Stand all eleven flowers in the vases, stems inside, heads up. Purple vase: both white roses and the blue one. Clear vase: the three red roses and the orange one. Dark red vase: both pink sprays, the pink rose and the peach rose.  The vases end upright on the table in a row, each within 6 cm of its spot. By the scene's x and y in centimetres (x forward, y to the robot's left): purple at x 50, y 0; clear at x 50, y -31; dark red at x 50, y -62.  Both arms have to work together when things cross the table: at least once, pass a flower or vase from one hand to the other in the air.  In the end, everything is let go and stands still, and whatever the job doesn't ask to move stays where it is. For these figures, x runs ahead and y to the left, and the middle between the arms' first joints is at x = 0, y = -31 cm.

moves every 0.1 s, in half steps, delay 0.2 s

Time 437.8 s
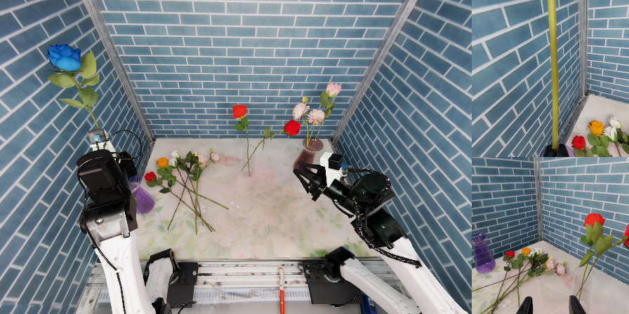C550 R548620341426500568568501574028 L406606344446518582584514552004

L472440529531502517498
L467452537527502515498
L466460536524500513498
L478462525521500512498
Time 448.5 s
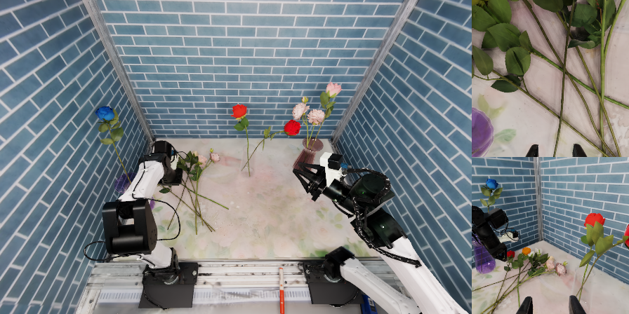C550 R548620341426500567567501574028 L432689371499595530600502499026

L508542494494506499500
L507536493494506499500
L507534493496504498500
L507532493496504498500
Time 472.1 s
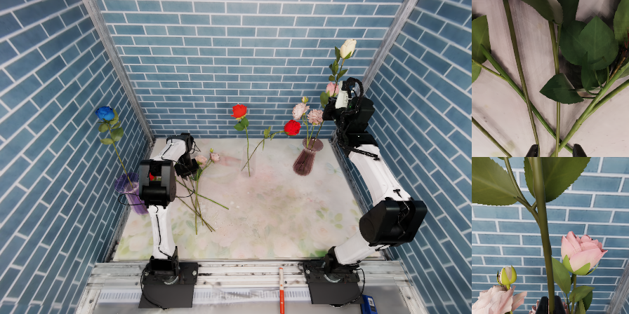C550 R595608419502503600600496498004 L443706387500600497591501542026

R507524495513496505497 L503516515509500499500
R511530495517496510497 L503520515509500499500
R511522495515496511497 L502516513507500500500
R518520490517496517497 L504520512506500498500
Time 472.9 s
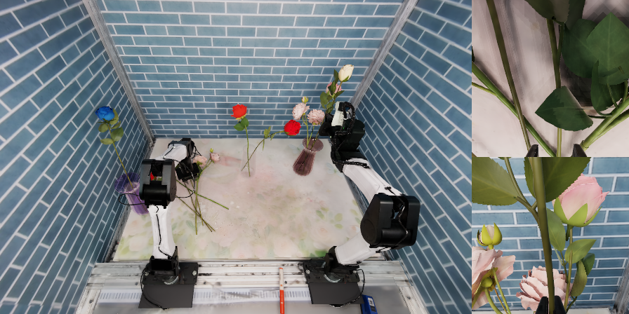C550 R599629418502502600600504498004 L443713387500600498591501542026

R527512486521498520497 L504514512
R525526490520498518497 L504514512
R514536495519496516497 L504514512
R508534497514496513497 L502512510
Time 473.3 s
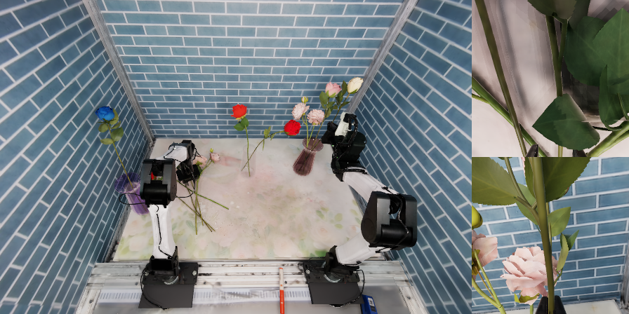C550 R604636415503496600599514498004 L443716387500600498591501542026

R504538499511498512497 L502512510
R500524500513498508497 L502510510
R500526500512498506497 L502508510
R501520502509498506497 L504506509
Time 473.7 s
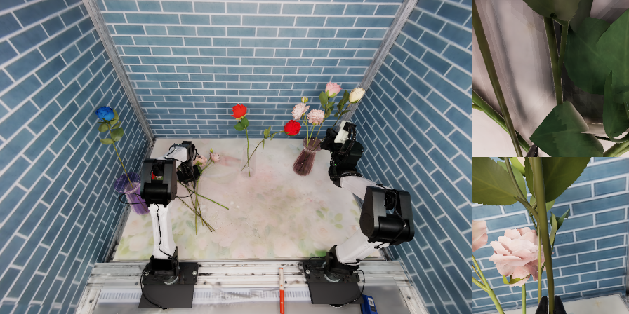C550 R606645415503493600598519499004 L443718387500600498591501542026

R499516503506498505497 L504506509
R498512501505498504497 L503506508
R498516501 L503506508
R498522504 L503504508
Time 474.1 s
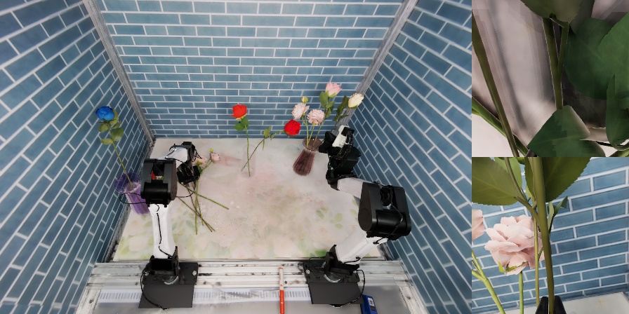C550 R606649415503491600598521499004 L443719387500600498591501542026

R498522504 L503504508
R498520504501498504497 L503504508
R497520502 L503504508502500499500
R497518502 L503504508
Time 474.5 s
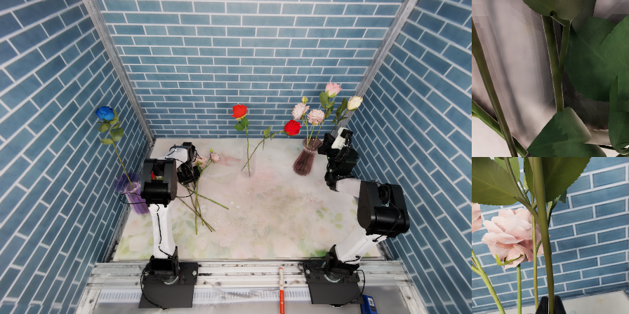C550 R606652415503491600598521500004 L443720387500600499591500542026

R498514504 L503502508
R498510504 L503496508
R498506504 L503496508
R497504502 L503496508
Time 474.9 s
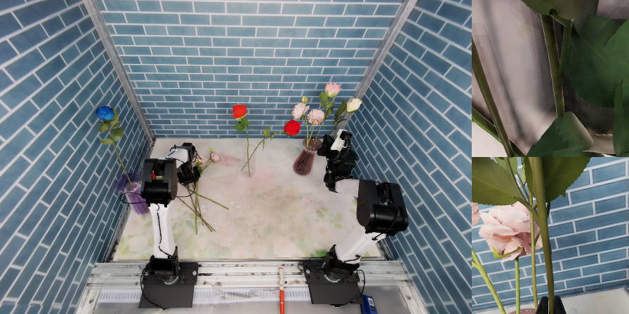C550 R606654414502491600598522500004 L443721387500600498591501542026

R497506502 L503496508
R497506502 L503496508
R498506504 L502498506
R498504501 L501496504
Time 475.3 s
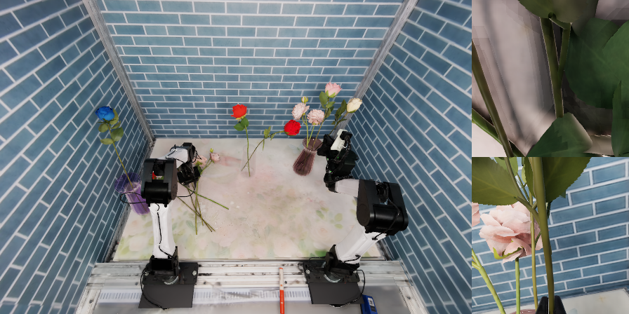C550 R606654415502490599598522500004 L443721387500600498591500542026

R498502501 L501496502
L501498502
hold
hold
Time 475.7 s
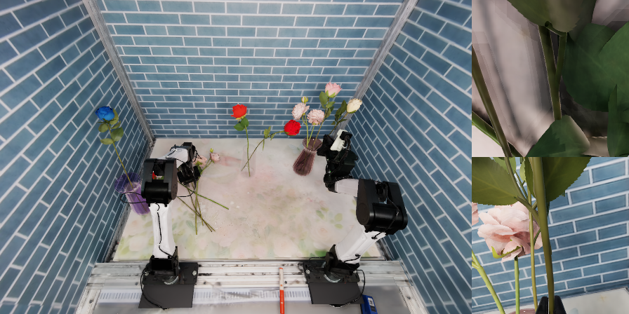C550 R606654415502490599597523500004 L443720387500600499591500542026

R498502501497500499525 L500498500501500502474
R500500500497500499525 L500498500501500502474
R500502500497500499518 L500498500500500500491
hold
hold
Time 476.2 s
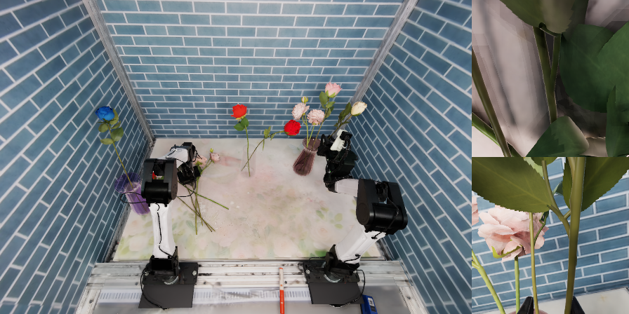C550 R606654415502490599597523500027 L443720388500600499591500542004

hold
R500496478 L502474499
R499492457 L500452500
R497486432499500498500 L500424500
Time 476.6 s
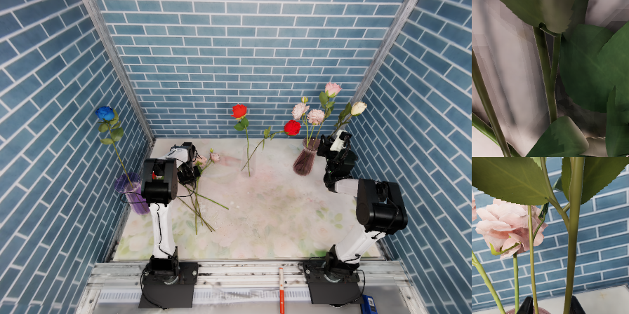C550 R606655415502492600597523500028 L443720388500600499591500542004

R493476420499498498500 L500404493
R494472414 L501390487501500502497
R497482439 L500408486
R484488445498492497500 L498408477505498504497
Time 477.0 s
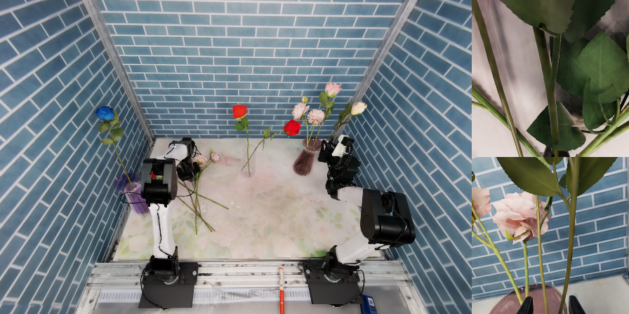C550 R604654405501494600597523500028 L443713390500600500591500542004

R472488446497486495500 L497408468506498505497
R460484432495482493500 L497398463510498508497
R468480447498486494500 L497412471510500508497
R460480452497482492500 L499414467517498510497
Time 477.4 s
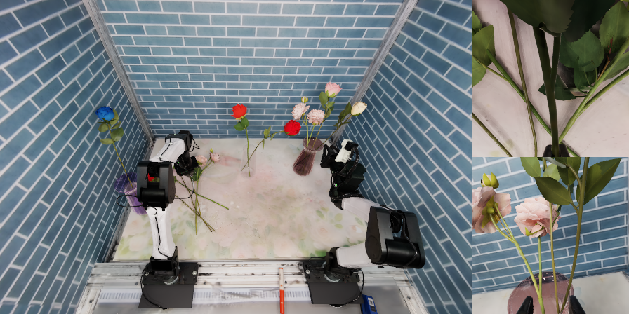C550 R601651395497494600597523504028 L443700388500600503590499543004

R449488455496478491500 L499418460520498515497
R438490446495474489500 L496414449524496517497
R450492459496480491500 L497432463522498514497
R447490459496478491500 L490436468525496515497
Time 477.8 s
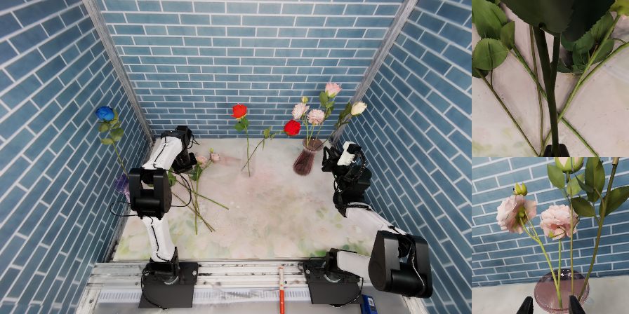C550 R596645386488492599597520513028 L444688383496599511590498544004

R446494457493478490500 L488440469526496516497
R435486445495472489500 L490432461528494519497
R452488458496480491500 L490440475526496516497
R453490460496478491500 L485436479529494517497
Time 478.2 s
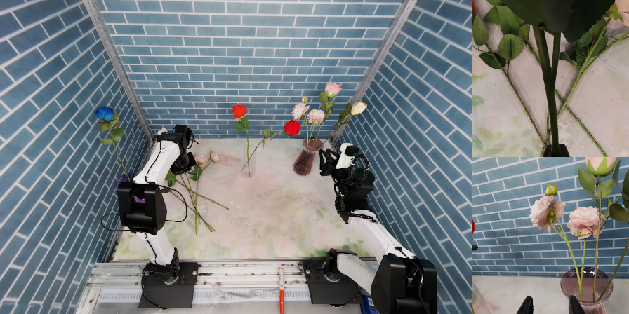C550 R587641379477493597596517524028 L443678377491597521590499544004

R447490459494478492500 L478438476529494517497
R436476447498474490500 L478430469533494519497
R450470457502480492500 L482440478527496515497
R453466457503480491500 L477438482529496517497
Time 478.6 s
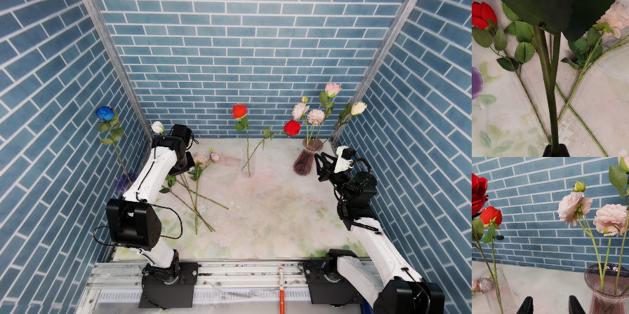C550 R579640372465495594593515535028 L442668373484593533589499546004

R452468455500478490500 L475440481529494517497
R440464445502474489500 L472432473533494519497
R455472460500480490500 L476442480527496515497
R455470456502480492500 L473436482530494516497
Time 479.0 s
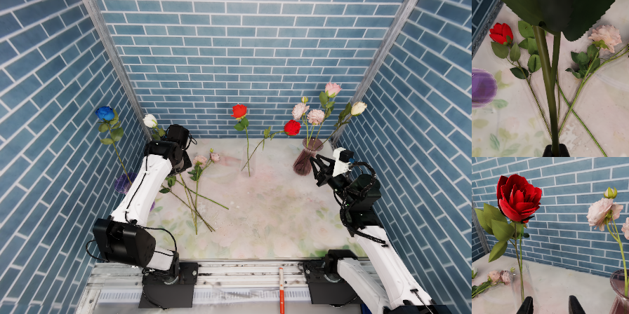C550 R571635364454495589588511546028 L440659369478587544588498547004

R453466453502480492500 L471436483530494518497
R438462443502474489500 L468428478534494520497
R458470456503482491500 L474442484529496517497
R462470456503484491500 L469436483530496518497
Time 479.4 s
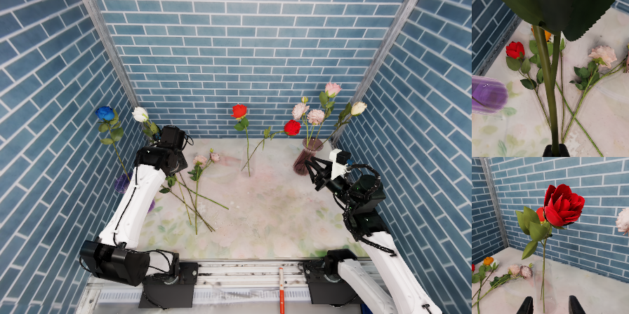C550 R563630356443496582582508557028 L437649365473579555587497548004

R458472454500482490500 L467434484529496521497
R446462443503478491500 L465426481532496522497
R456460450504482492500 L461414476538496523497
R471468462504488492500 L457410474539496524497
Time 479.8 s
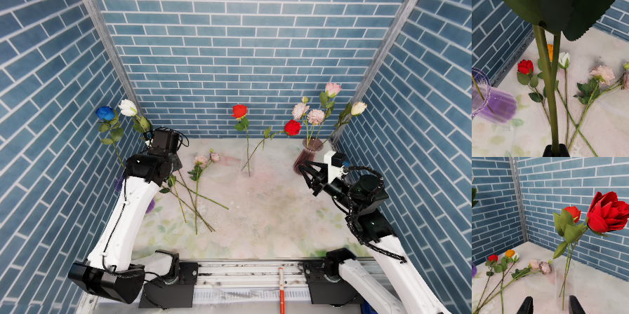C550 R554626348432499574574505568028 L433640361467570564587496550004

R483478475503494493500 L457414476539496524497
R493484486504500495500 L455414478539494524497
R499488496 L451414478539494524497
R506490501503506498500 L451414478538492523497
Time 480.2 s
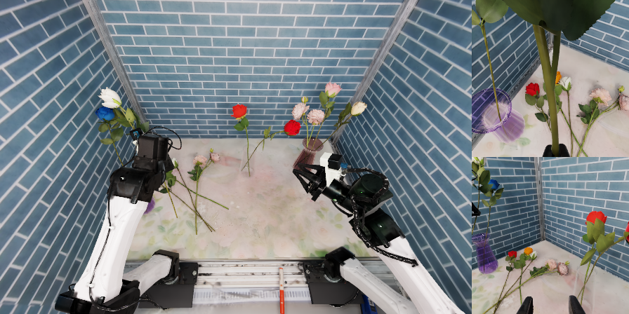C550 R547622341425500566566503575028 L429628355462554575587494549004

R507486503504506499500 L450410477538494523497
R506484501504504499500 L451408475539494524497
R504482499506504498500 L452410477538496523497
R504484499504502499500 L455410478538500523497
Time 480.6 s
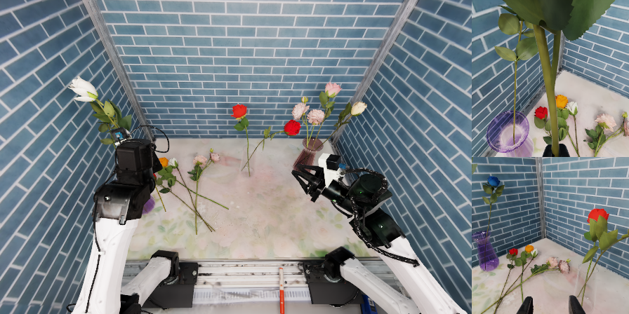C550 R547622341425502566566503575028 L421616350454537581585492552004

R503492501 L456410482539502524497
L460410481539504524497
L459410494540508526497
L454408508540510526497
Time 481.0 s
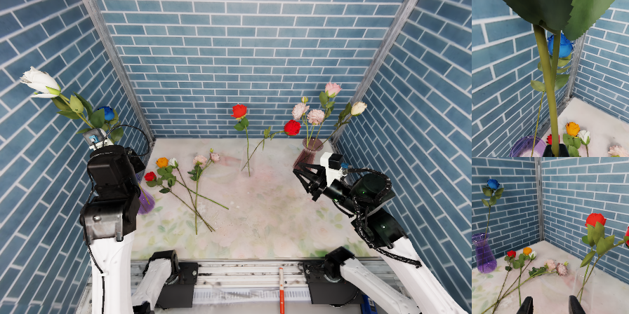C550 R548620341426500567567501574028 L411605344446520582582491557004

L458418517537512525497
L467434537530516523497
L475452552524518520497
L477464555518516519497
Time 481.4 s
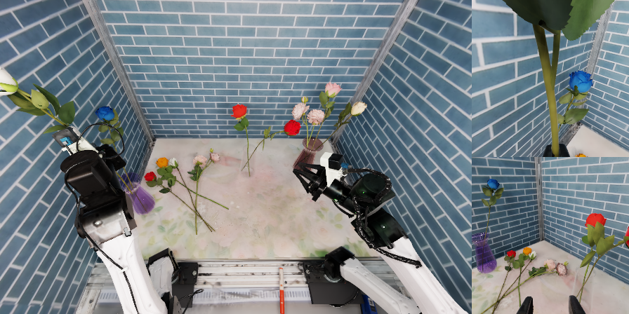C550 R548620341426500567567501574028 L401596342441504581580488559004

L478470545516510516497
L487466526516506516497
L491466516516504516497
L494470512515502514497
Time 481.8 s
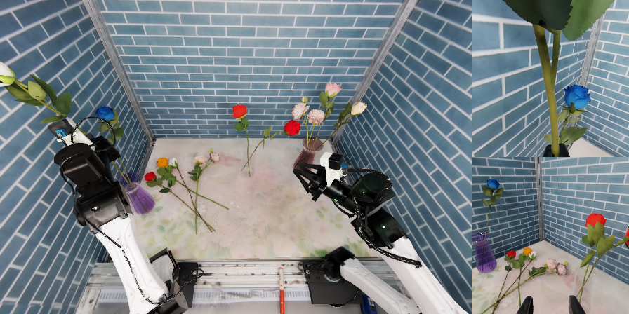C550 R548620341426500567567501574028 L396595350446499584583488554004

L492476513511502512497
L489482515510502510497
L489484515507502510497
L492482513508500512497
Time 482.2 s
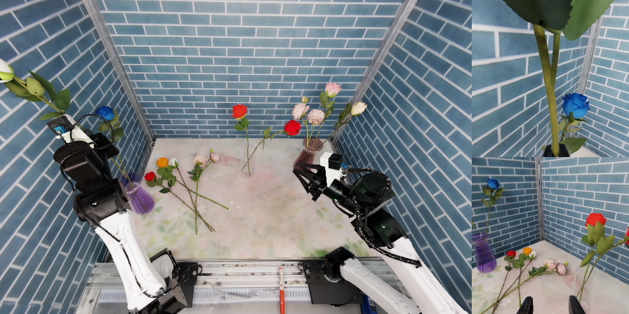C550 R548620341426500567567501574028 L394594352447496584584488553004

L492482510510500510497
L496478505510500510497
L498480501510500510497
L502478499508500512497
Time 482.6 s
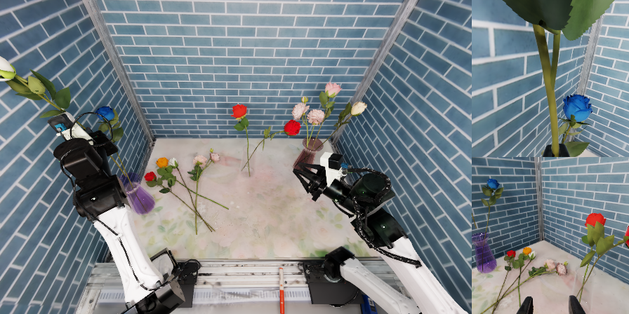C550 R548620341426500567567501574028 L393594355447496585584488552004

L502480499507500510497
L502480499507500510497
L502480496507500510497
L502482496507500510497
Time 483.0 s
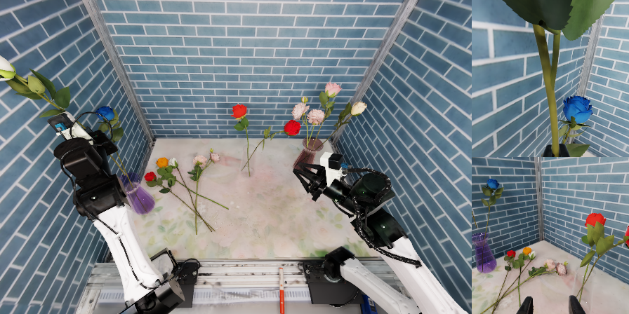C550 R548620341426500567567501574028 L392594355447495585584488552004

L502490499505500507497
L500494500
hold
hold
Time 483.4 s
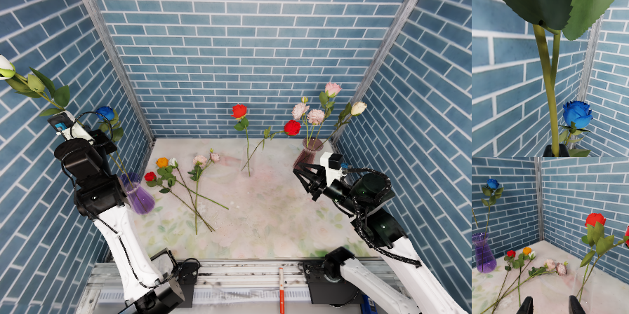C550 R548620341426500567567501574028 L392593356447492584585490552004

hold
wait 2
L497522502
L496538505496498498497
L496564505
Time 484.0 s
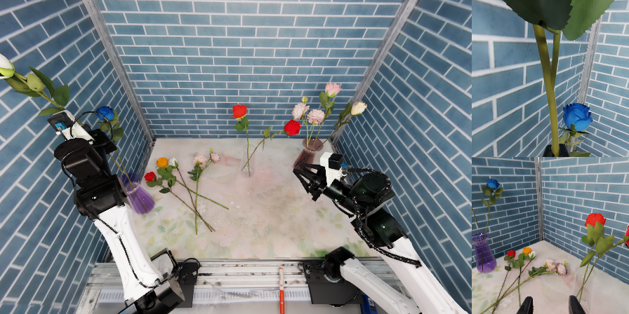C550 R548620341426500567567501574028 L392592356447491584585490552004

L498570504
L499548498
L499542498504496502497
L499540498505496504497
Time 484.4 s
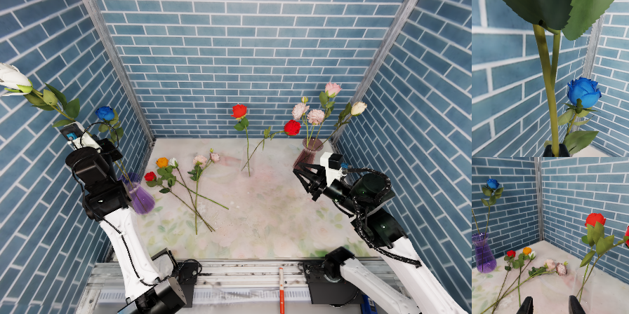C550 R548620341426500567567501574028 L391606358447497585584490553004

L499540498
L498548504499498503497
L497550509497498502497
L498546508497498502497
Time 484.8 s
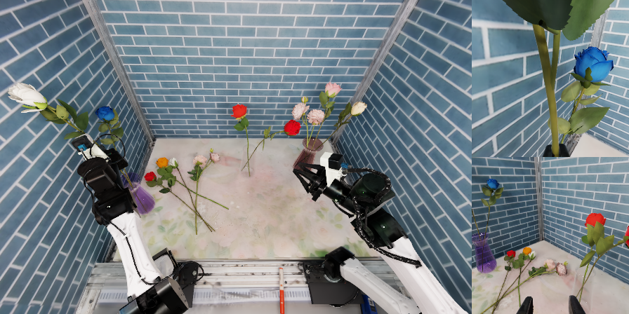C550 R548620341426500567567501574028 L390617358446499584584490554004

L497554514493496500497
L495556521487496499497
L495552521487496499497
L493558525484496499497
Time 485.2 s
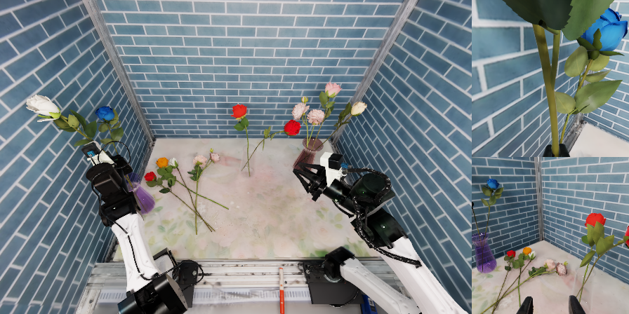C550 R548620341426500567567501574028 L390627360446503584584492554004

L494570526482496498497
L496552519484496499497
L499552516488496501497
L500550510492496503497
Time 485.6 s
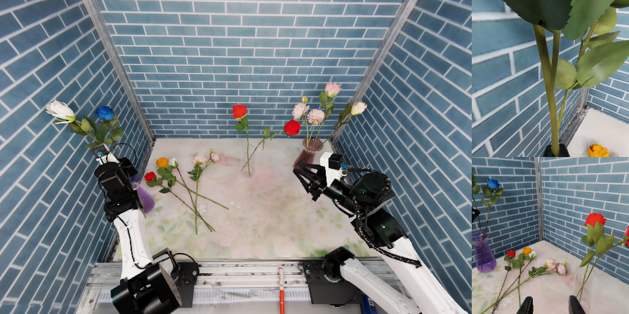C550 R548620341426500567567501574028 L389638365446513583583495555004

L502544506494496502497
L502542503494498502497
L504528502
L504530502499498506497
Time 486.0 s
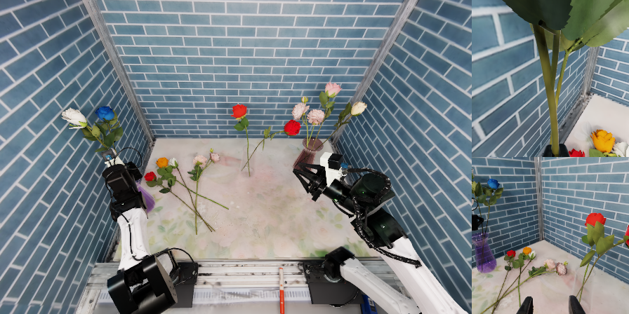C550 R548620341426500567567501574028 L389648366446519582583498556004

L504522502
L502516503
L501510502499498503497
L503514501
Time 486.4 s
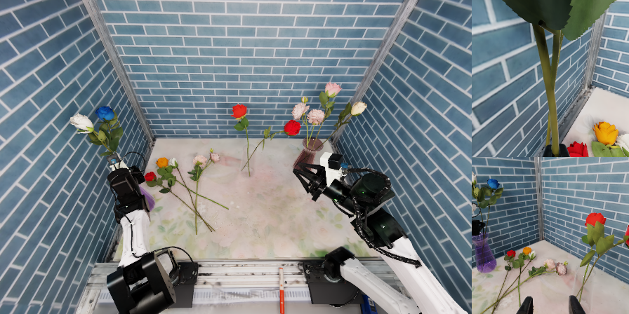C550 R548620341426500567567501574028 L390653366445521581583500556004

L503516501
L504518499
L503516501498500501497
L503514501
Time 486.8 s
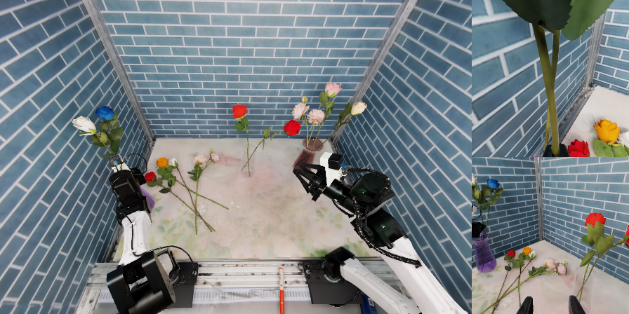C550 R548620341426500567567501574028 L390656366445521581583501556004

L503506501
L503504501
hold
hold
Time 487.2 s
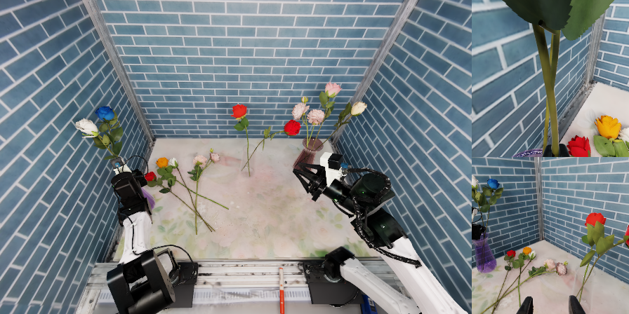C550 R548620341426500567567501574028 L390658366445522581583502556004

hold
hold
L501500502500498500523
L500500500500498500523
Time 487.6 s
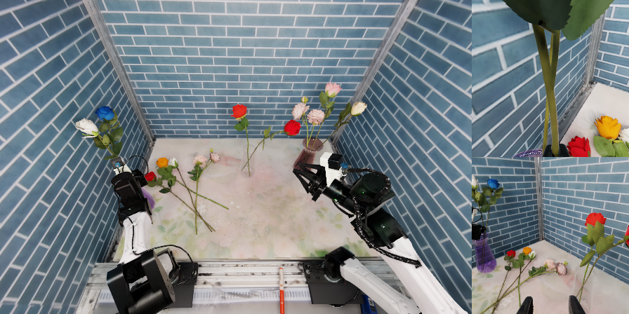C550 R548620341426500567567501574028 L390658366445521581583502556004

L500500500500498500517
hold
hold
hold
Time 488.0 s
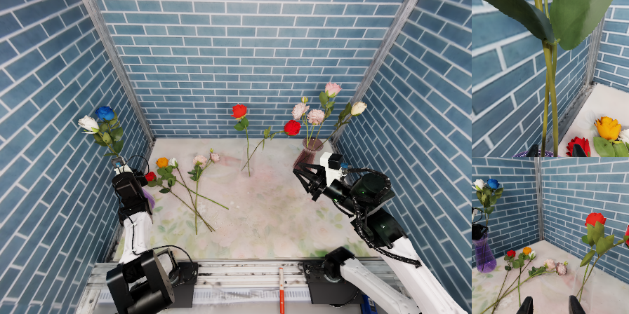C550 R548620341426500567567501574028 L391658366445521581583502556026

L512496482
L524490464
L541482443498500497500
L550482431493500493500
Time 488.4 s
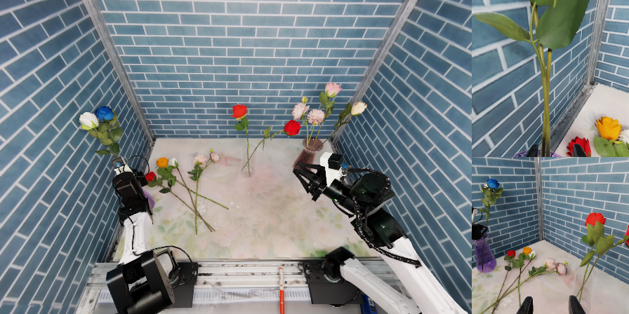C550 R548620341426500567567501574028 L391657365445520581583502556026

L554494426488498489500
L536514446484496487500
L533520463472494478500
L533516474464490469500
